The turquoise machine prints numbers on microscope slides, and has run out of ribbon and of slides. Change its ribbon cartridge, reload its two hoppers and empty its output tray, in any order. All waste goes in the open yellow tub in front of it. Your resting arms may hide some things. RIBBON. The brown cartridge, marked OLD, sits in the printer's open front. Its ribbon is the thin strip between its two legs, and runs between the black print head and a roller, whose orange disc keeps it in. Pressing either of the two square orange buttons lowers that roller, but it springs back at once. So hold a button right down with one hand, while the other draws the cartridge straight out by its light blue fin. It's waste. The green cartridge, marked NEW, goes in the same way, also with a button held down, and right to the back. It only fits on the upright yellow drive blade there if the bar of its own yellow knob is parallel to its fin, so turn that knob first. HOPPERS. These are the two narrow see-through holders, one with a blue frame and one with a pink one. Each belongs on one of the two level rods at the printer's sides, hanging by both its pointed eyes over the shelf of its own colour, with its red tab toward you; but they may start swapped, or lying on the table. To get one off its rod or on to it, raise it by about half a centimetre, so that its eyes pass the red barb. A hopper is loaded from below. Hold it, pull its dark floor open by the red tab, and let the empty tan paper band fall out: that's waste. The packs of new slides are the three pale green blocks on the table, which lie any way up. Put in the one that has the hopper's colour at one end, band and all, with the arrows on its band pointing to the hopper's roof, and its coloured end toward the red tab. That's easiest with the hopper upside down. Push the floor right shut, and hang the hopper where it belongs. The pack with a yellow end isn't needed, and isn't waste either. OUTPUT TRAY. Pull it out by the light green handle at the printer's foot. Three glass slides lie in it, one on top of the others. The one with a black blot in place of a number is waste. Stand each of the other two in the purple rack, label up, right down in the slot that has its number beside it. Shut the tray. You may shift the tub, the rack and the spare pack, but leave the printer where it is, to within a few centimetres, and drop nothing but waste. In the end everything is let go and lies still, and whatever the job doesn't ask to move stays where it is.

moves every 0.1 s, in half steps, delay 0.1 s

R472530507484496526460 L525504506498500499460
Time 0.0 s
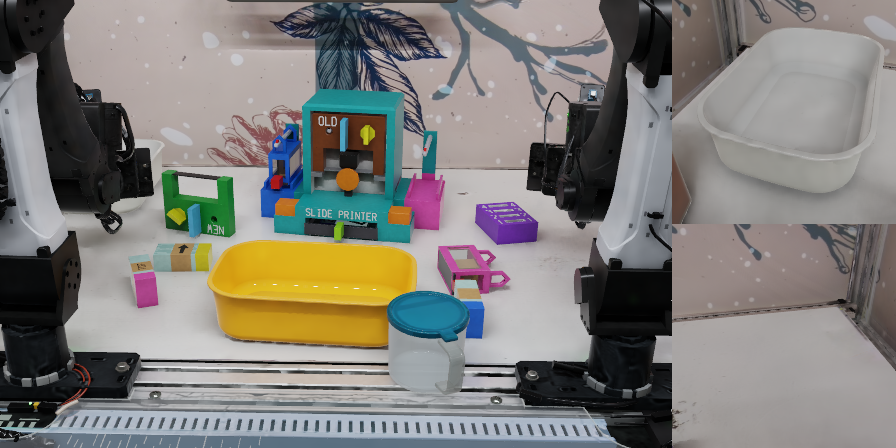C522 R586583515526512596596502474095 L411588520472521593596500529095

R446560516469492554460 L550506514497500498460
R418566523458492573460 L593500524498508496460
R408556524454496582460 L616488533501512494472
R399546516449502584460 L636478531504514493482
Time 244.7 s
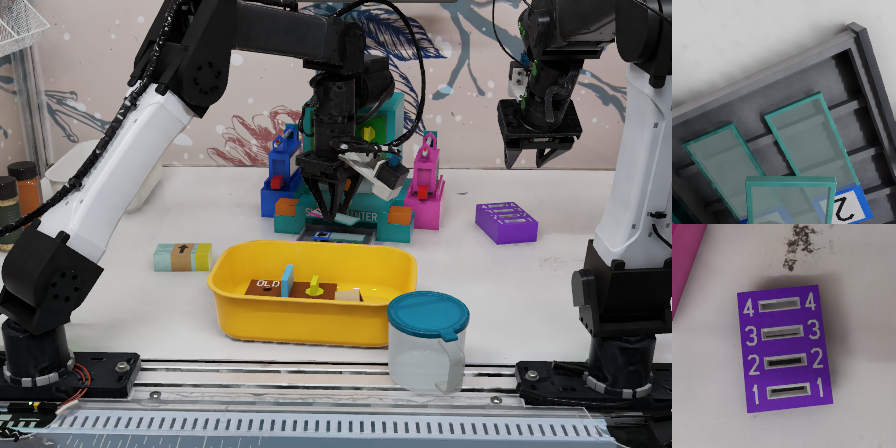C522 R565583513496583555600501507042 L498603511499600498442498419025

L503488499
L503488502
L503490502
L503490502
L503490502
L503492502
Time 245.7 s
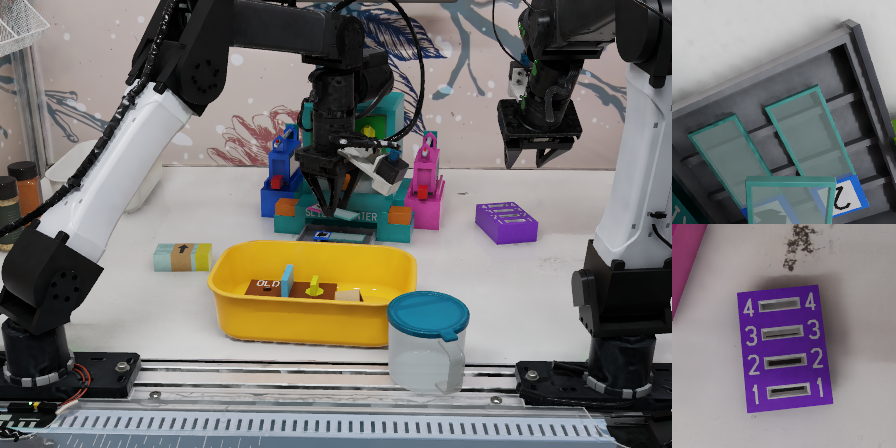C522 R565583513496583555600501507042 L498601511500600498442499419025

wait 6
R479500496497488501500 L487496476484474500500
R459498494493476500500 L473488448469450497500
R442492495493468500500 L462480432458428495500
R429488497493462500500 L452472426453416497500
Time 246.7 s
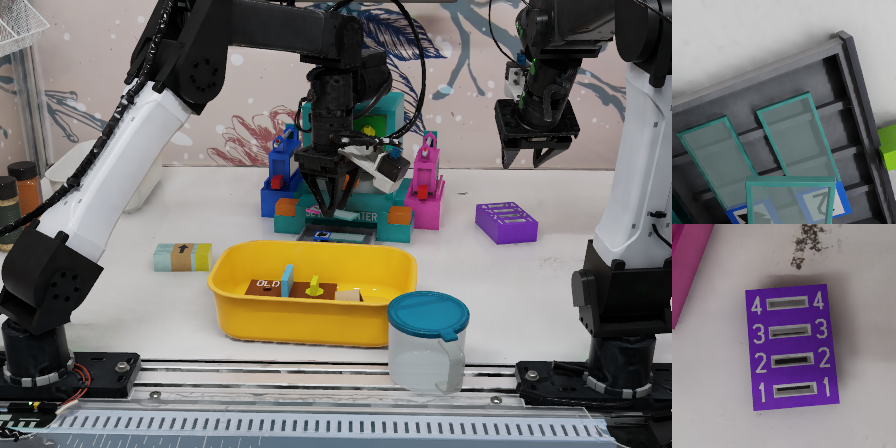C522 R563583513494584554599501511042 L497601508501600493451495413025

R426486495494460501500 L453470431453408500500
R426486495493458500500 L456472431452406501500
R427486493496458500500 L462478432450404505500
R427486493496458500500 L467480435449404506500
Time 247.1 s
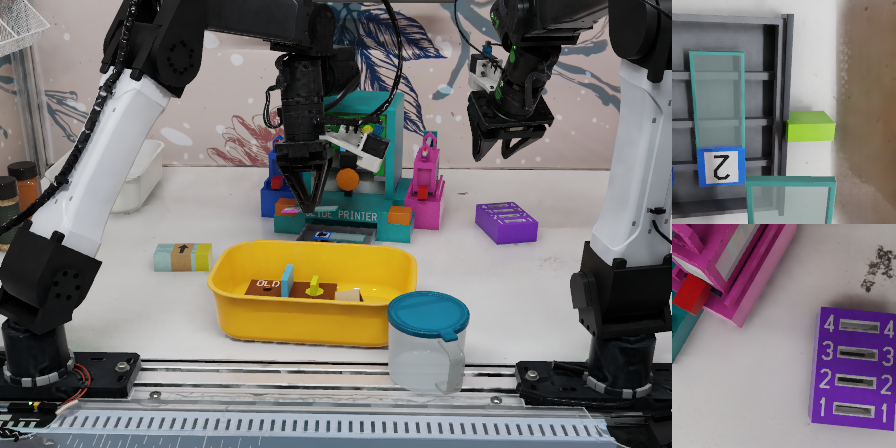C522 R552580514483585551596501529042 L489596500508597477491478403025

R428488491496460500500 L474482447451402507500
R428486491497462501500 L479484454453402508500
R430486492498462499500 L484486465452402510500
R432486489498462499500 L491488473450402512500
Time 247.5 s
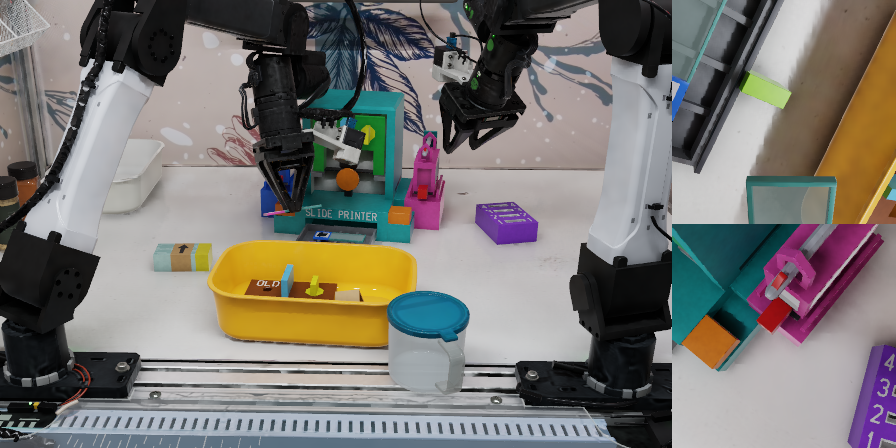C522 R541577514474585547589501546042 L484594494518592465535460415025

R434486490498464499500 L497494482448402513500
R435488488500464500500 L498498487446404512500
R435488488500464500500 L502494497446404512500
R435488488500464500500 L505490503447404510500
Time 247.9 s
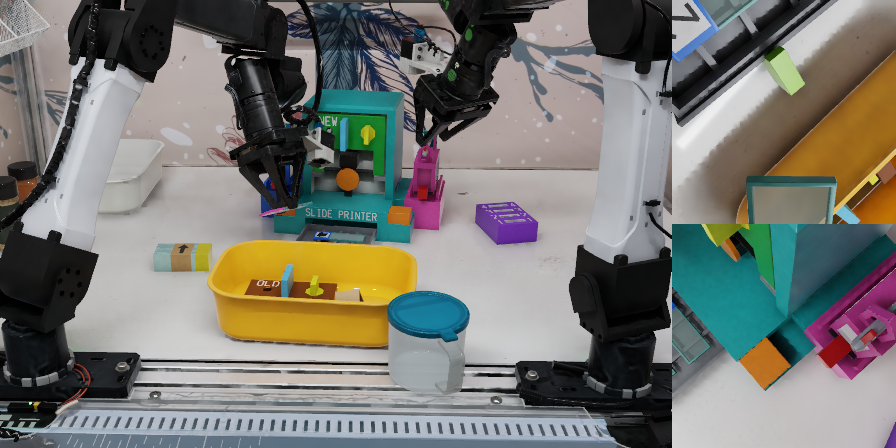C522 R531574514467584543580500560042 L482593493531585458570450449025

R435488488500466500500 L509488512445406509500
R436488486502466501500 L511488516442408507500
R437488485502466501500 L512490522439408505500
R437486485502466501500 L515494526434408504500
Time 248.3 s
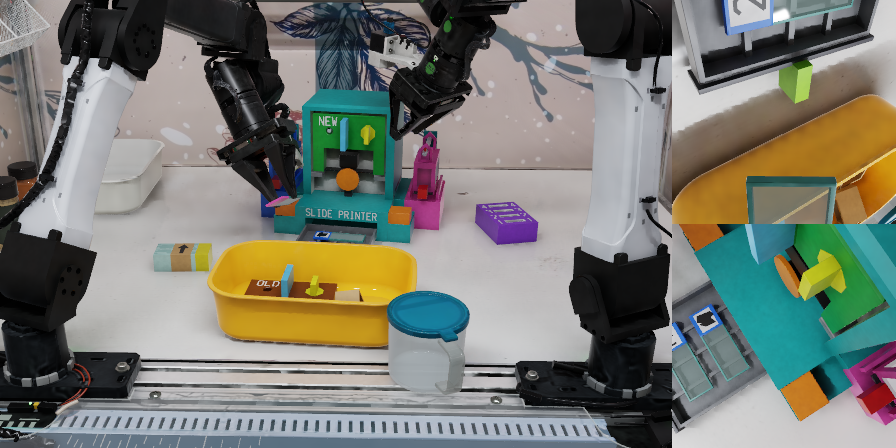C522 R522572514461583539569499572042 L482591496547578459585447495025

R434486485502464501500 L515500533431410502500
R432486484503464502500 L516504535427412500500
R432486482503464502500 L518508544423414495500
R432486482503464502500 L518510551421416491500
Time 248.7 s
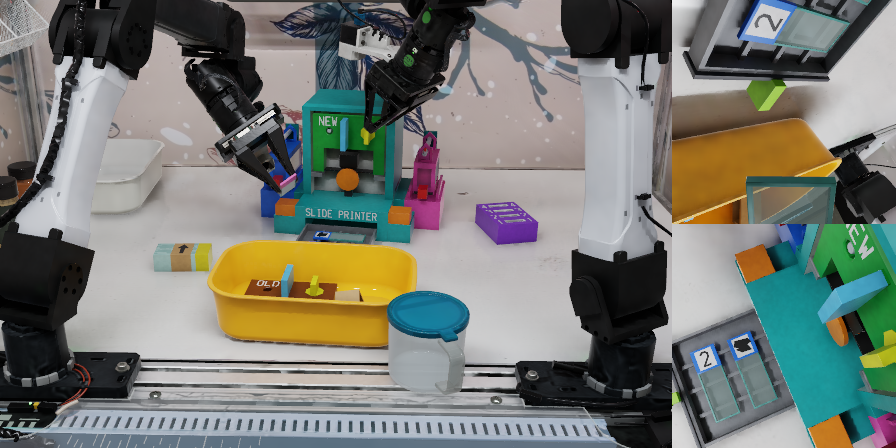C522 R512569513455582535557497582042 L483587502563568464576452544025

R428482484507462504500 L518508555421422484500
R425480485507462504500 L515508556421426480500
R429494485508466502500 L513508552427438477500
R434506485507470500500 L510508548431446474500
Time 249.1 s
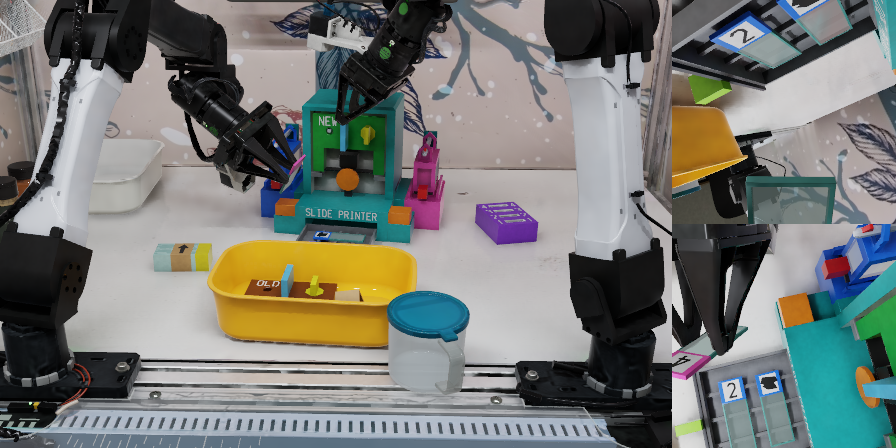C522 R501565513448580531543493590042 L484586510579554473550468580025

R441504492508476502500 L510508537445460478500
R440492506510482506500 L508510526455472482500
R456498511507488507500 L507512516468482487500
R470514507504492505500 L506514509476490490500
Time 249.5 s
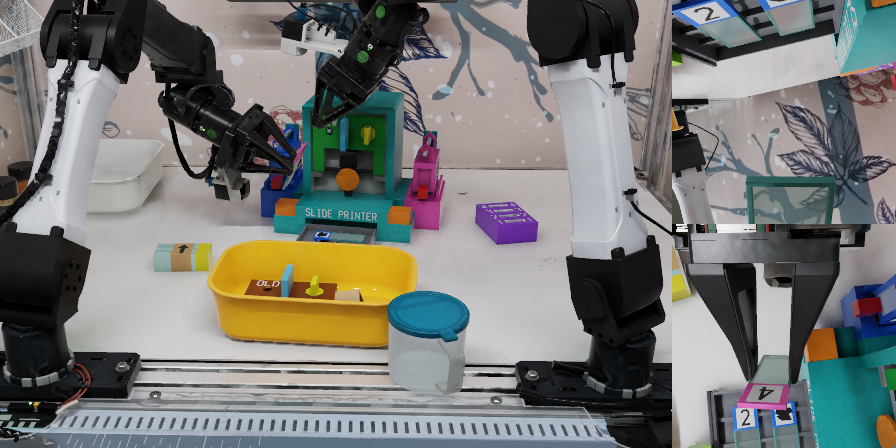C522 R493566512445579528534491594042 L485585516588543479532481593025

R483520501501494503500 L502518504479494492500
R487518499499494502500 L502520501481496493500
R490518496499494502500 L500520500483496494500
R491518495497494501500 L500522500483496494500
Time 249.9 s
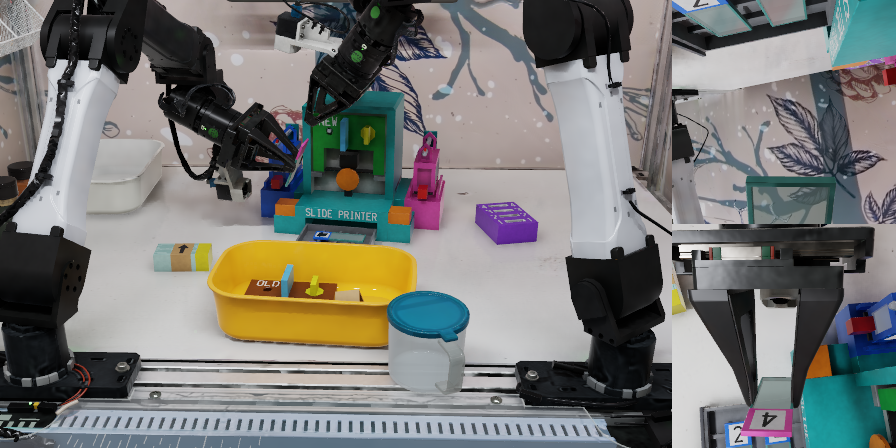C522 R492566513444578529533489594042 L486584516589541480529483594025

R491518495497494501500 L500518500486496496500
R493518493497494501500 L498512499490498496500
R493516493 L501504498
R494512494
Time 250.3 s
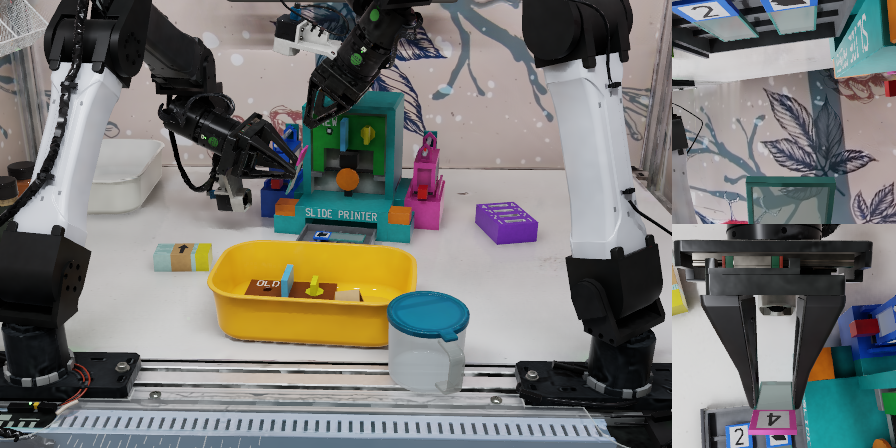C522 R491567513443578528532490594042 L485587516590538479527489596025

R495502497
hold
hold
hold
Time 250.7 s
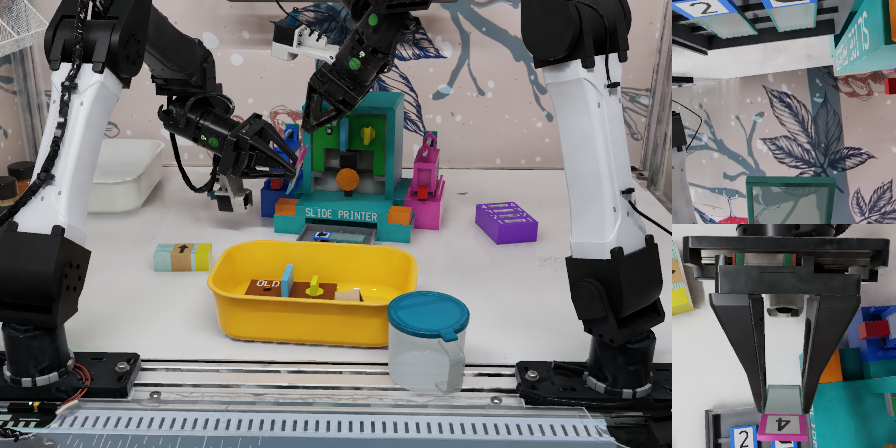C522 R490568512443578526531490595042 L486587516590537479527489596025

hold
R493528507
R483558516503500499500
R486556515
R490536513
R488520516
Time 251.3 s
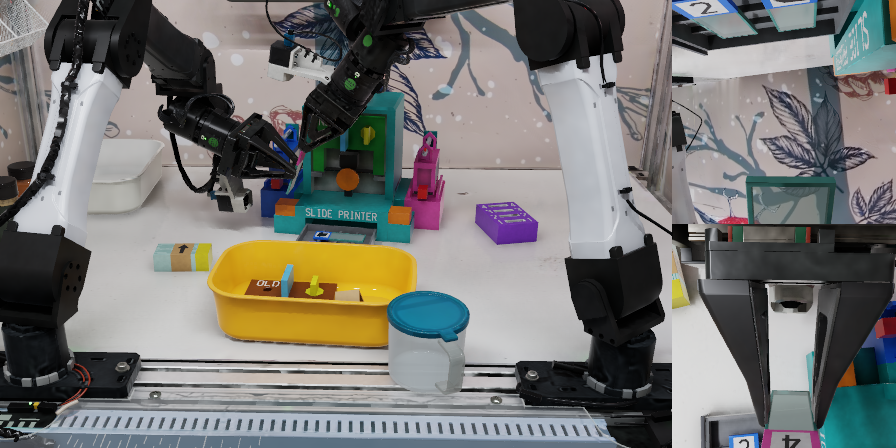C522 R489576513443579525530492595042 L486587516590537479527489596025

R485522517507502504500
R486530515
R489534514
R494518513
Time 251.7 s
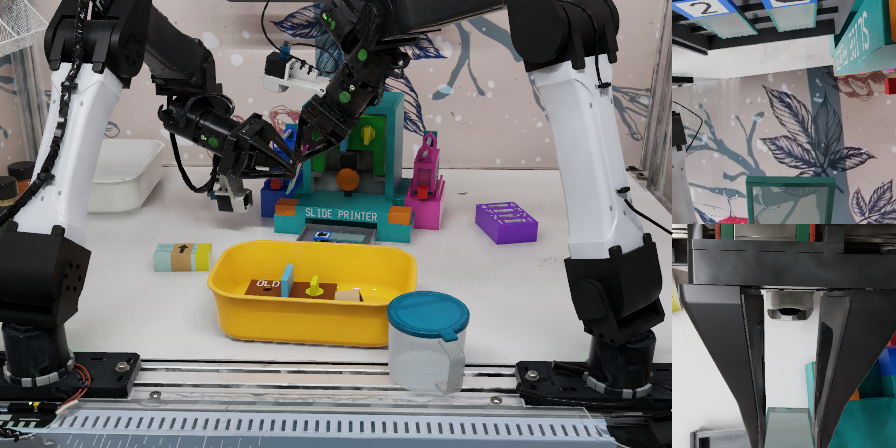C522 R487580514442578526529490595042 L486587516590537479527489596025

R498504511
R500498507
R502500504
R502500504
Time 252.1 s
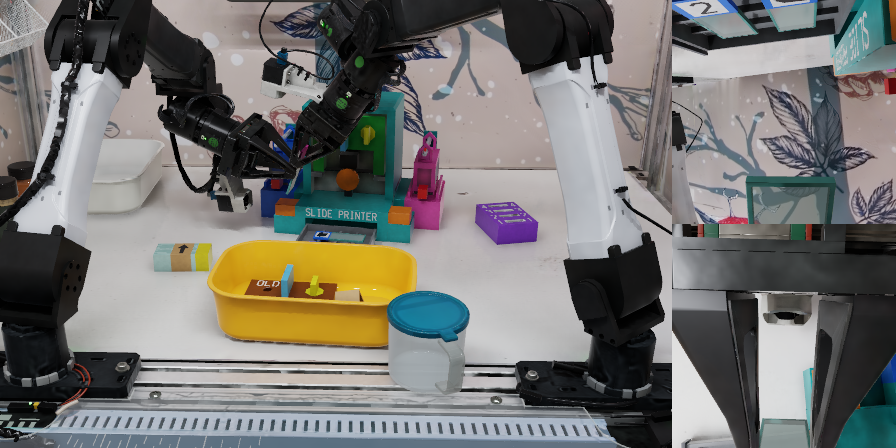C522 R486581515442577526529490595042 L486587516590537479527489596025

R503500502
R503500502
R503500502
R503500502
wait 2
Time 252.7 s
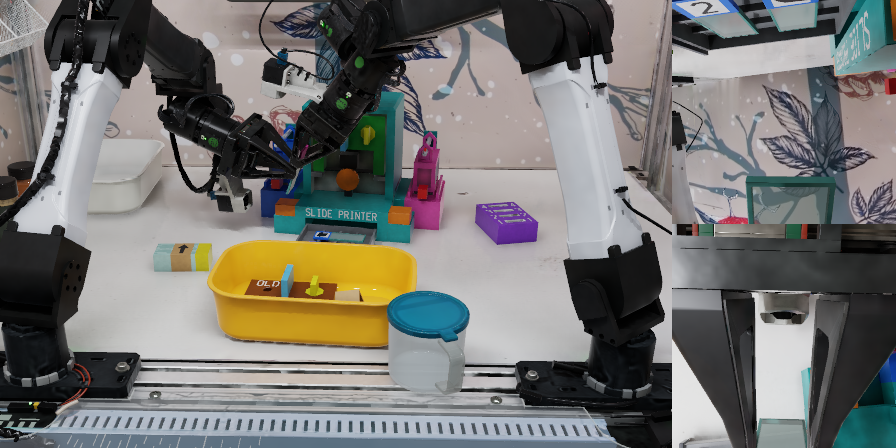C522 R486582515442577527530489595042 L486587516590537478527489596025

hold
hold
hold
R500498500500500500477
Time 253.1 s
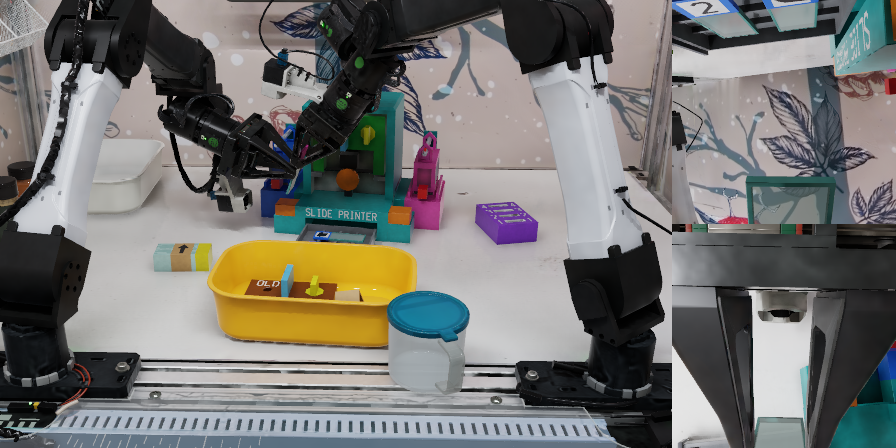C522 R486582515443577527531489595042 L486587516590537478527489596025

R500498500500500500477
R500498500500500500488
R500498500500500500494
R500498500500500500494
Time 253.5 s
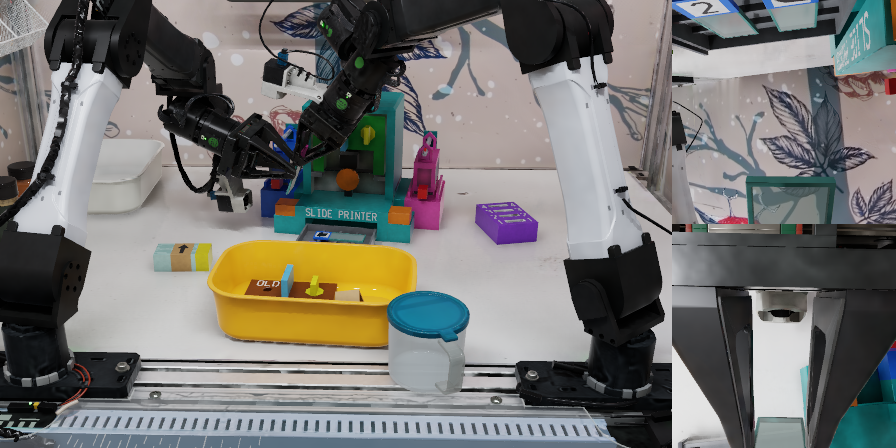C522 R486582515443577527531489595026 L486587516590537478527489596025

R500498500500500500494
R500498500500500500504
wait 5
L500500500502500501514
L500500500502500501510
L499500502502500501506
L499496502
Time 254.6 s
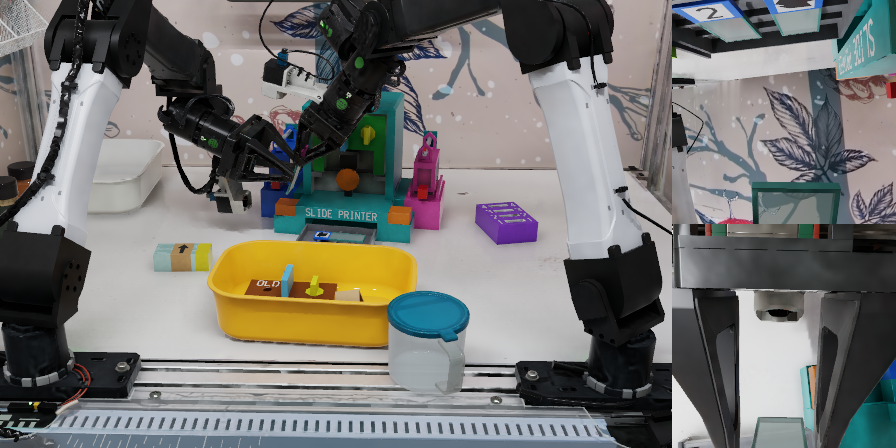C522 R486582515443577527531489595025 L485587516590538478527490596036

L501496503
L501494503
L476486501508506502500
L452478501515510507500
R526492504489516498500 L455480493530522509500
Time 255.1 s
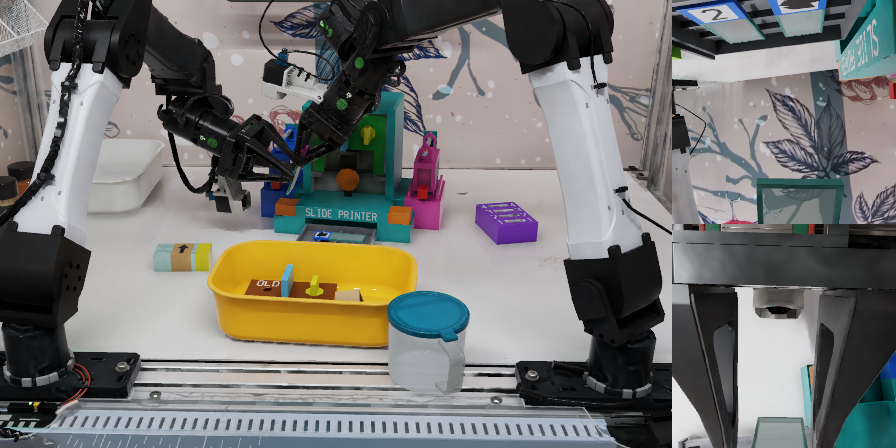C522 R486582515443577527531490595025 L484586516589539478529488595036

R551488505479532496500 L466496479540530511500
R575486508471544494500 L488516455548546513500
R590482513466552494500 L499520443557558514500
R600480512466554494500 L506516436563570513500
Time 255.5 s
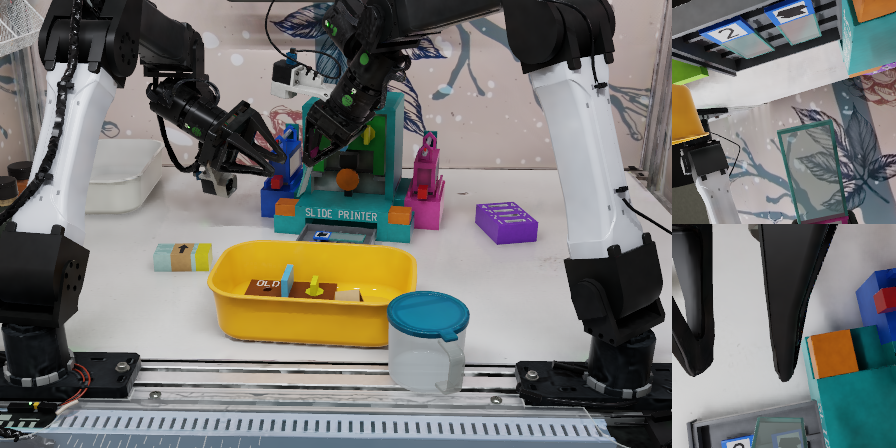C522 R492582515448582526542498591025 L479586515584548475541473587036

R600476509468554495500 L506510433566578510500
R598478504469552493500 L502500436569582507500
R598476501471552494500 L499492441570586505500
R597478503474550493500 L496486449571588503500
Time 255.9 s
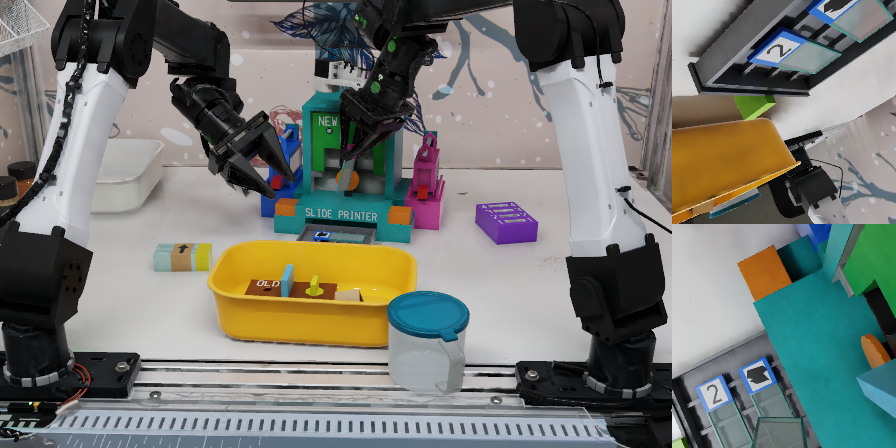C522 R506581518458588524565510575025 L481590505569561462570455556036

R597484503476550493500 L498484454572590502500
R596484505479546492500 L497486463568592500500
R592486507482544491500 L497488470566592500500
R590486510486540492500 L498498480561594500500
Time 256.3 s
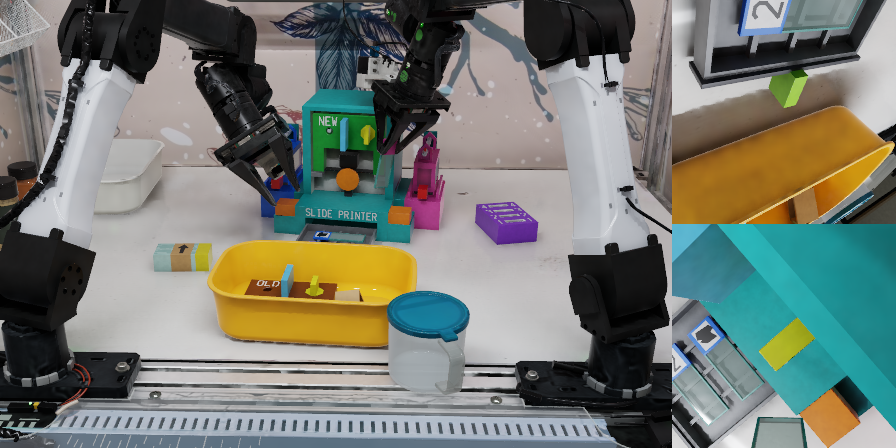C522 R519580520468592523582515556025 L482590497551575457584446506036

R588490514491538492500 L501504487558594501500
R585496522494534494500 L506500499558596501500
R583494530499528494500 L509496508558596498500
R580494537501524494500 L517490522559598496500
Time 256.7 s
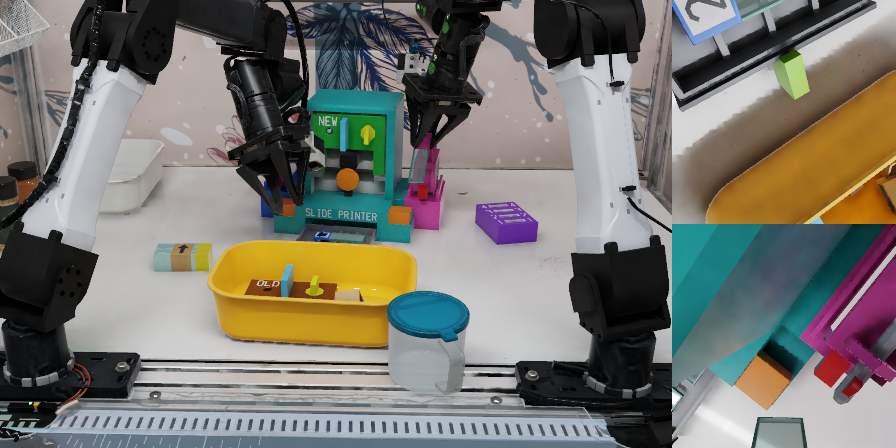C522 R532578523475594524591514539025 L484593493530586458576452456036

R578500541504522493500 L522492530556598497500
R578512538501518491500 L533496541556598497500
R581524536496516491500 L540504550554598500500
R585528538496514488500 L549516558550596503500
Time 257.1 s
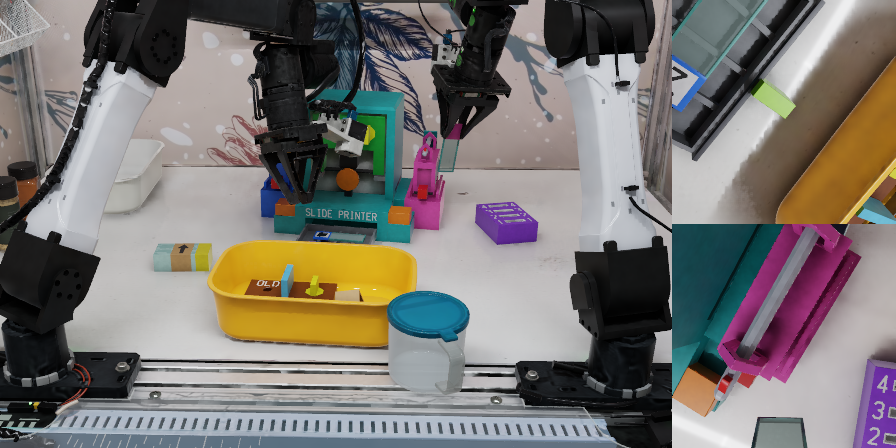C522 R543577529480593529595512528025 L488591495515595472544468416036

R590528534495510485500 L556526562548594506500
R587532527497506482500 L548532555541584509500
R582534522498504480500 L543534545536574510500
R562520526503502483500 L539520543533556504500
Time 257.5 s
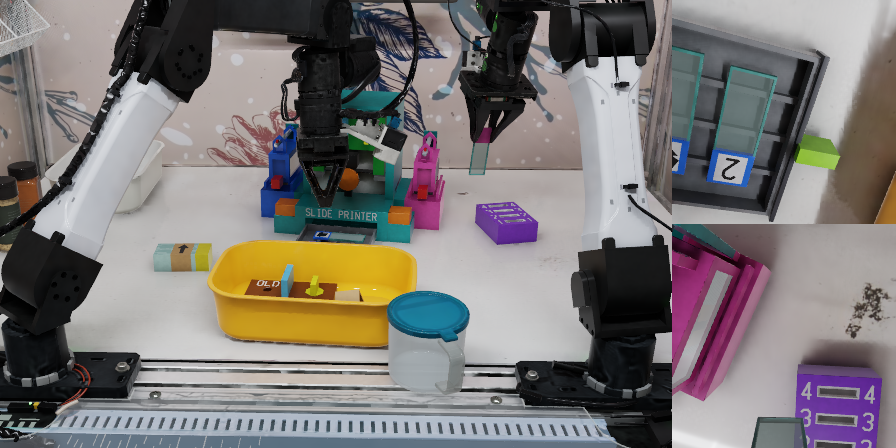C522 R556580535487595530598507520025 L496594501504599487504487401036

R542506535512500488500 L545506546531540495500
R525528520505498491500 L531516533521526496500
R517554503497498493500 L515532518510516499500
R515556495493498496500 L506534509503510502500
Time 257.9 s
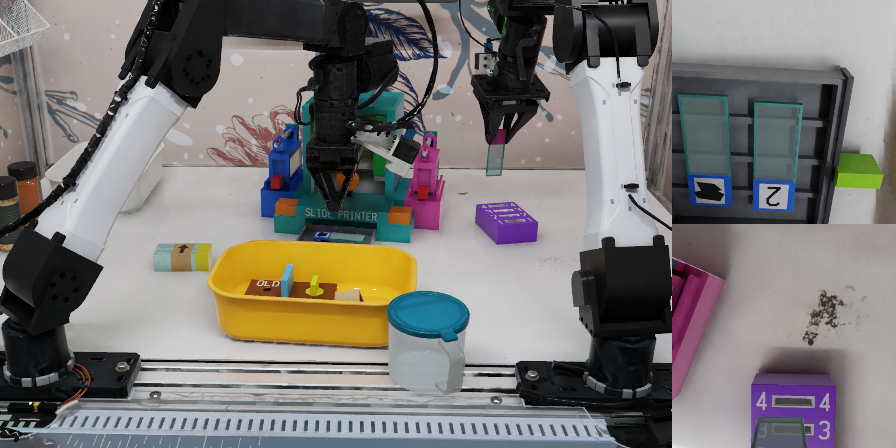C522 R561582538492594532598502519025 L499596505501600497486497401036

R514544492493498496500 L504530505502506501500
R512522503 L509516508504506500500
R512516503 L507512507
R513518501 L507510507
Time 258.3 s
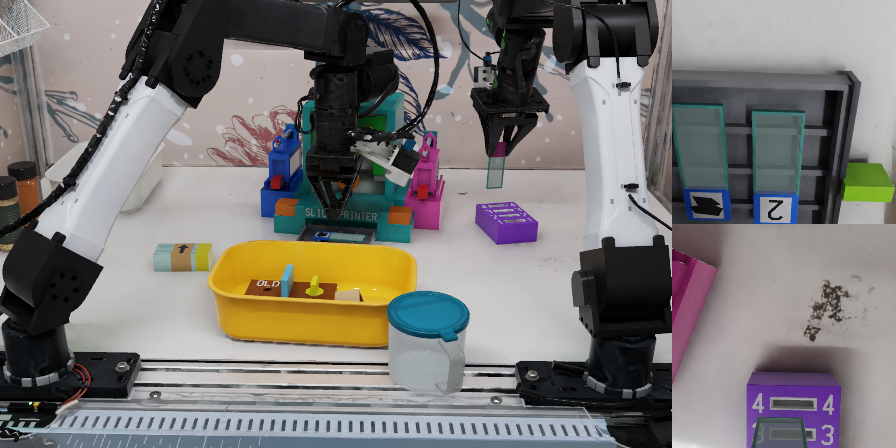C522 R561586537493595530598501519025 L499599505500600497484497401036

R513518498 L509510505
R511516497 L507510504
R507512500 L505510503
R503508499 L502508501
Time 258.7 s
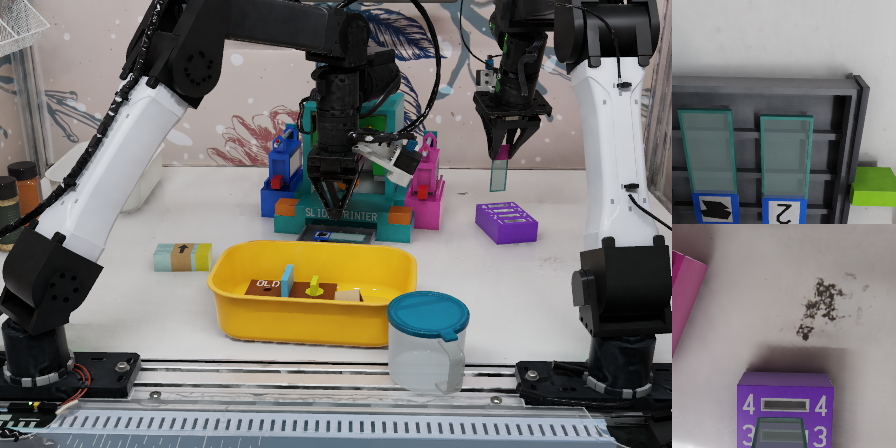C522 R562587537494595530598500520025 L500600505501600499482499402036

R500506500 L500504500
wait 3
R500506500
R500512500
R502518501
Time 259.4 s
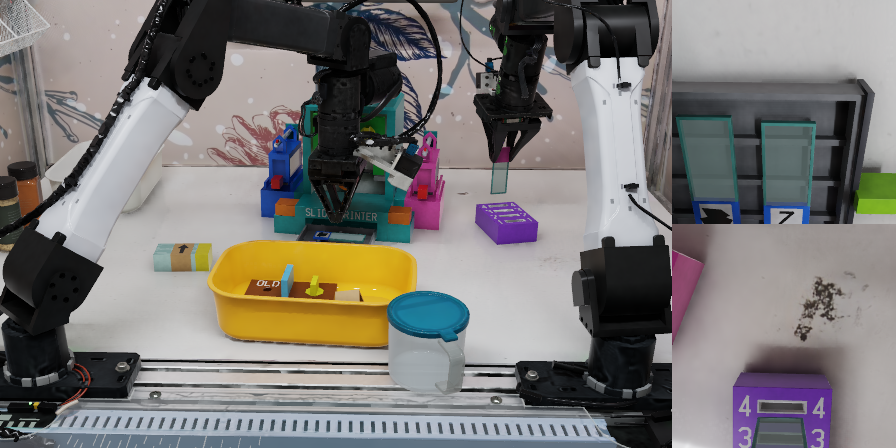C522 R562588537494595530598500520025 L500601505500600499482499402036

R502518501
R502514504
R501506503
R500502504
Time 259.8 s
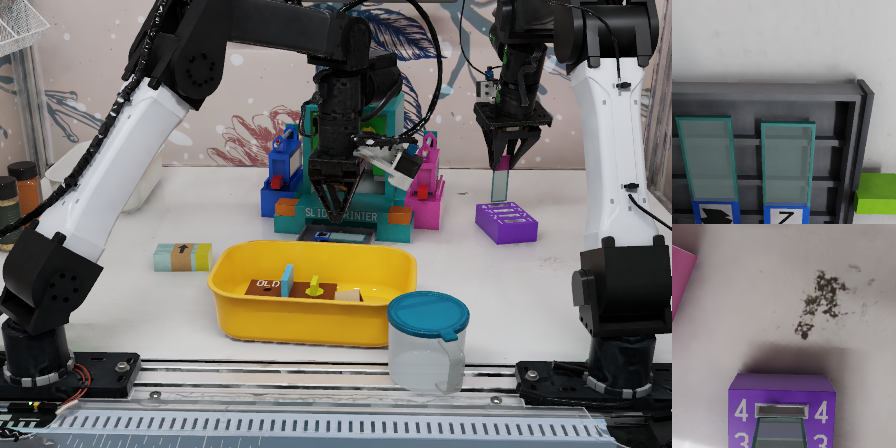C522 R563591536494596529598500520025 L500601505500600499482499402036

hold
hold
hold
hold
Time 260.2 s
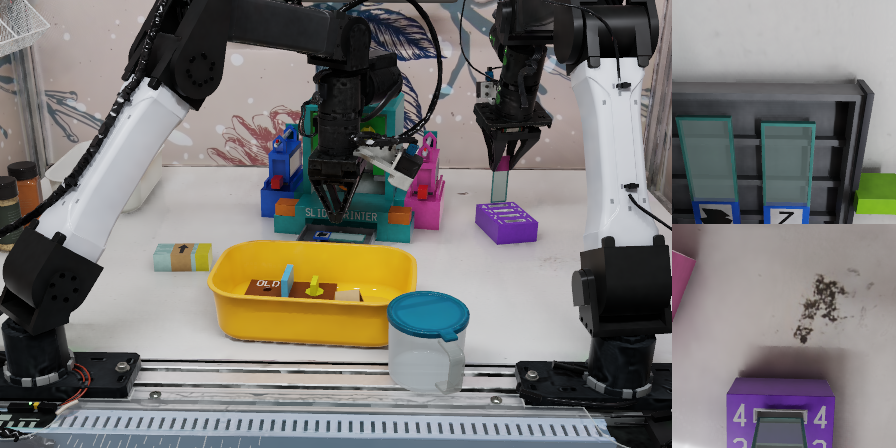C522 R563592537494595529598500520026 L500601505500600499482499402036

R500500500 L502504501
L502510501
L502516501
L502520501
L503522502
R500500500 L503522502
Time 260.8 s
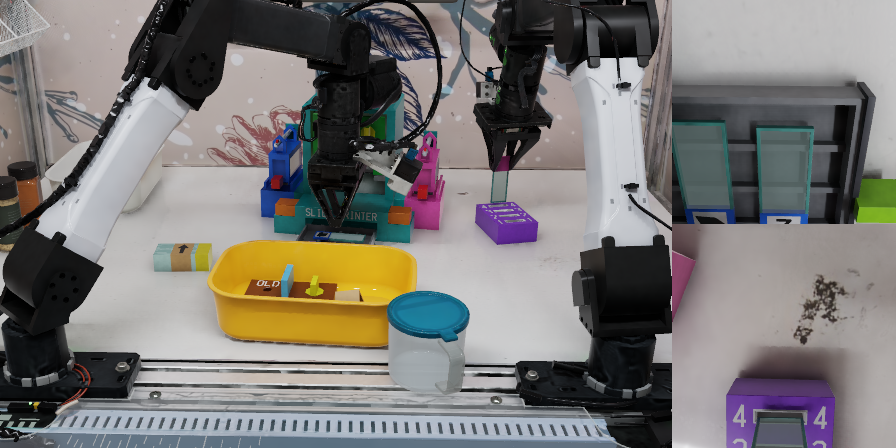C522 R563592537494595529598500520026 L500602505500600498482498402036

L505522503
L505518503
R500502500 L505520503
L503524502
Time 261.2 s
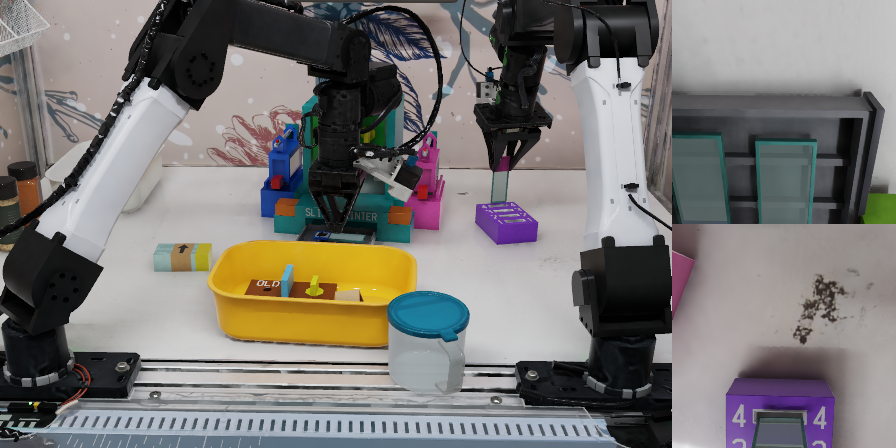C522 R563592537494595529598500520026 L500605505500600499482499402036

L503526502
L503526502498500499500
L505528503
L503528502
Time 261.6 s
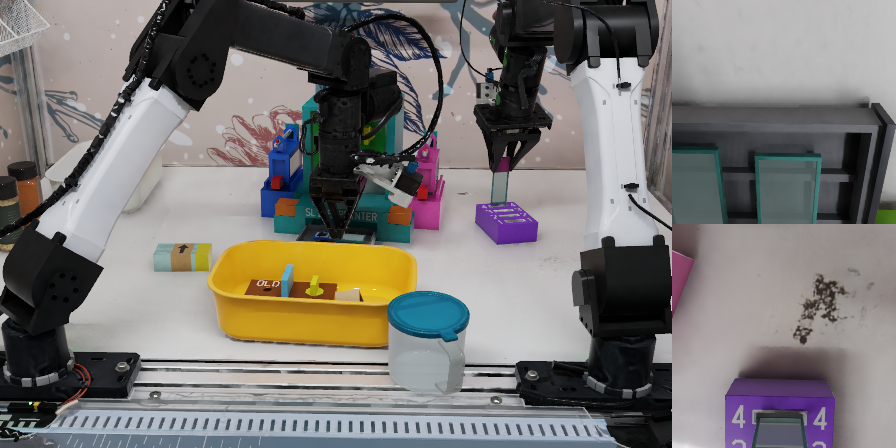C522 R563592537494595529598500520026 L500607505500600499482499402036

L503528502
L503524502
R500502500 L503518499
L503514499
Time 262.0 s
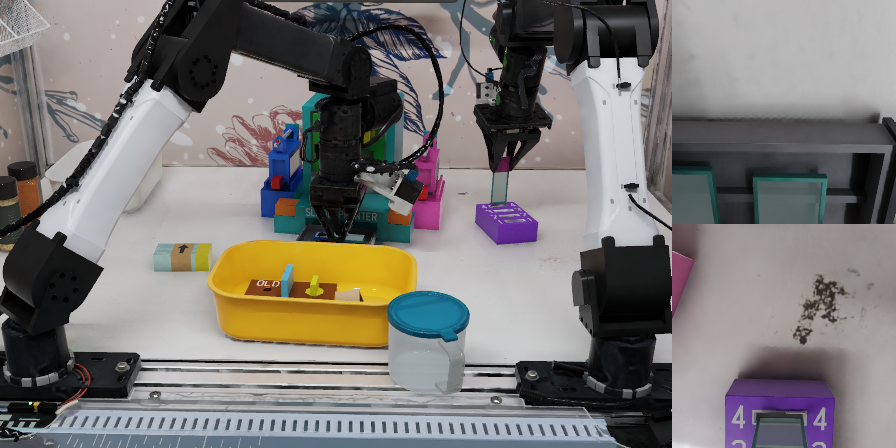C522 R563592537494595529598500520026 L500610506500600499482499402036

L503512499
R500504500 L503508499
L503510499
R500504500 L501510498
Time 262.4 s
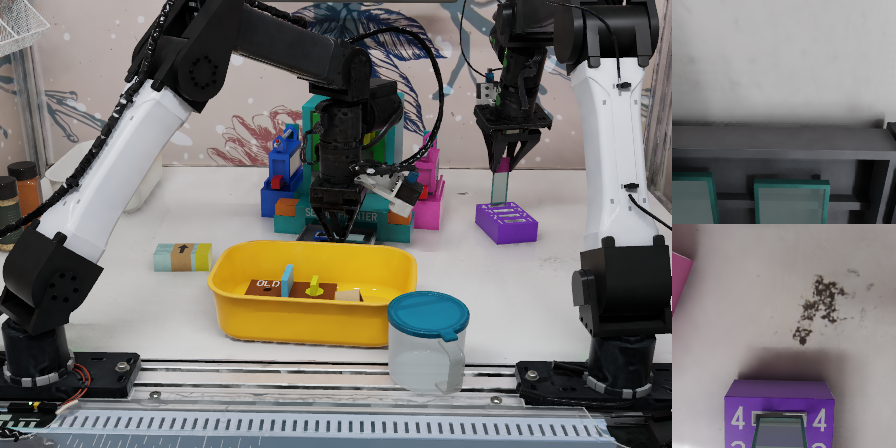C522 R563592537494595530598500520026 L500610506500600499482499402036

L501510498
R500504500 L501510498
L501506498
R500504500 L501504498
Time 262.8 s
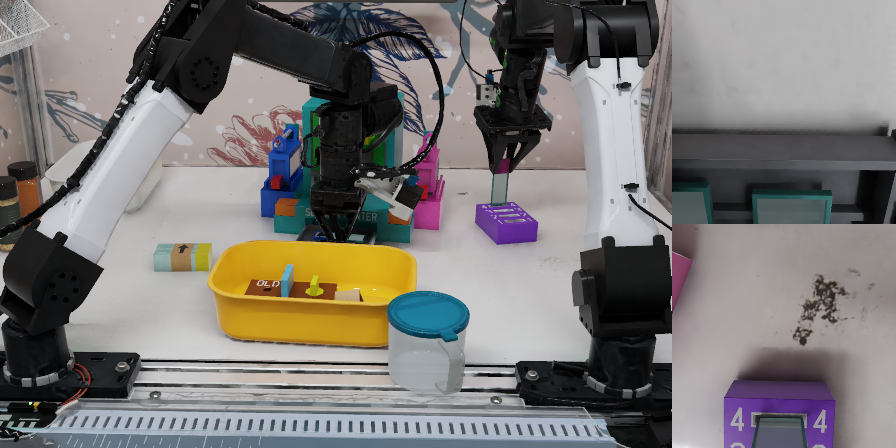C522 R563593537494595530598500520026 L500612506500600498482498402036

R500504500 L501502498
L500502500
R500504500 L500502500
hold
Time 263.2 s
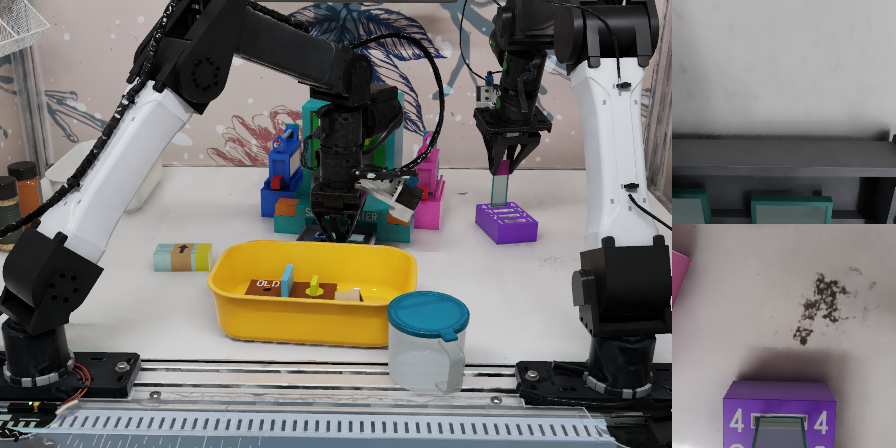C522 R563593537494595529598500520026 L501612506500600498482498402036

R500502500 L500504500
R500504500
R500510500
R500514500 L500504500
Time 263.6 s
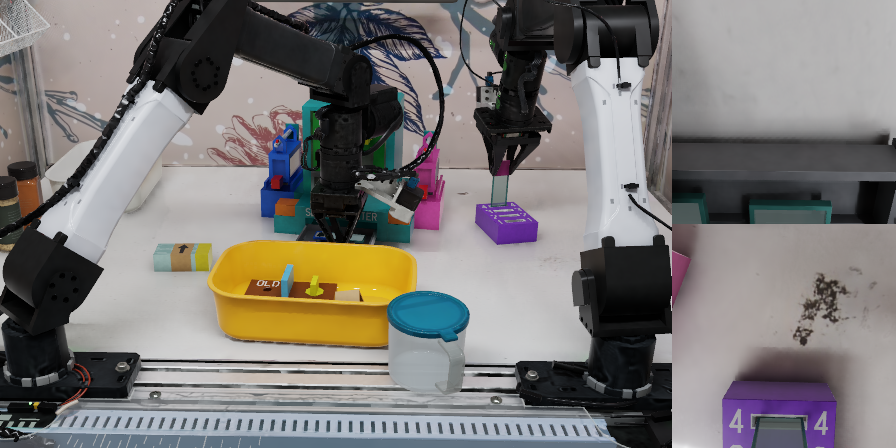C522 R563594537494595529598500520026 L501613505501600498482498402036

R500516500 L499504502
R499516502 L497506501
R499518502 L500506500
R501518503
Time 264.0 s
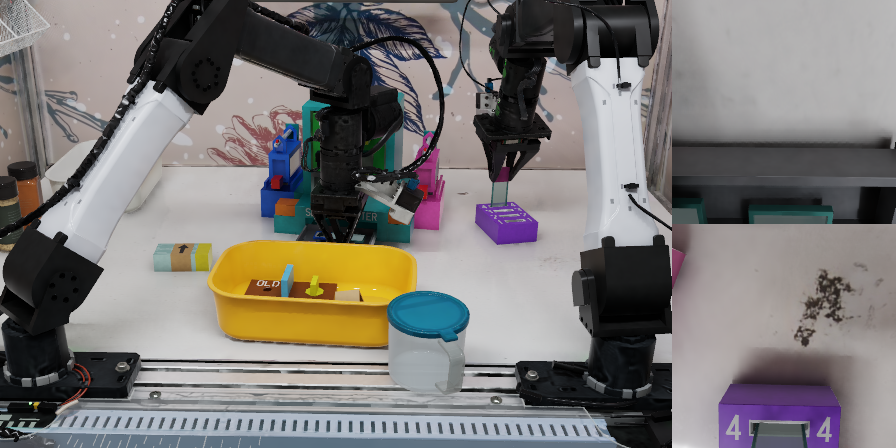C522 R563596536494595529598500520026 L501613505500600498482498402036

R501518503 L501502503
R499520502 L499502502
R499514502 L499504502
R499508502 L499504502
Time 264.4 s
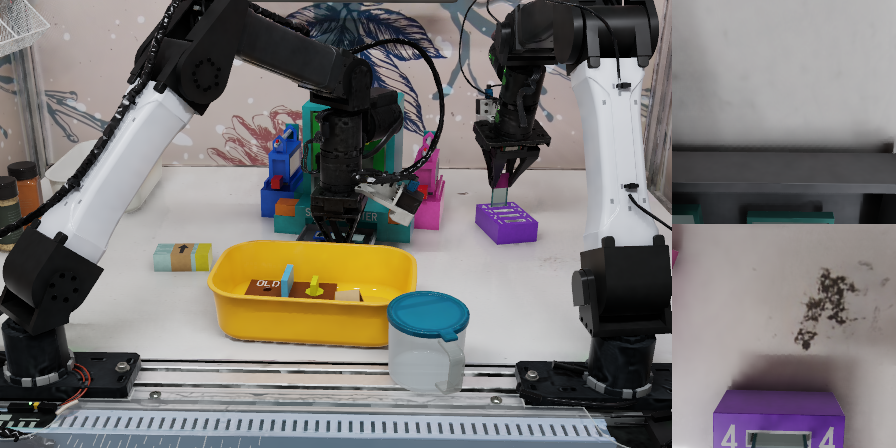C522 R563599536494595530598500520026 L501614505500600498482498402036

R499504502 L499504502
R499502502 L499504502
L499504502
L499504502
R500500500 L500500500
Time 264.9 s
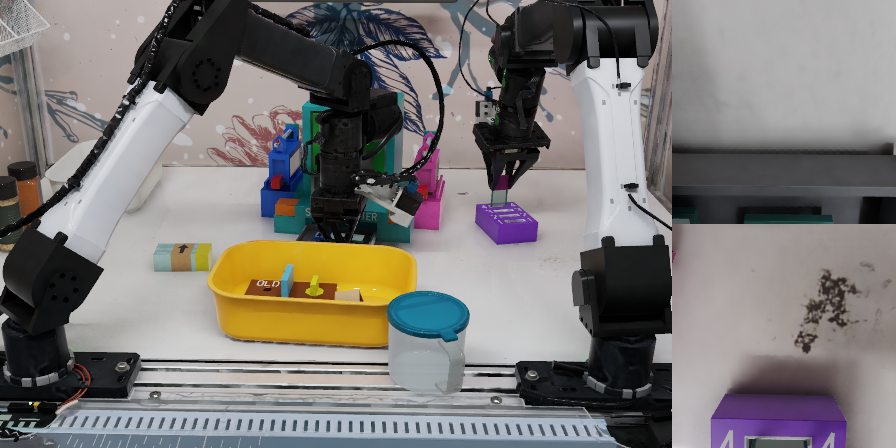C522 R563600537494595530598500520026 L501614505500600498482498402036

R500500500
hold
hold
R500500500500500500517 L500500500500500500484
R500500500500500500517 L500500500500500500484
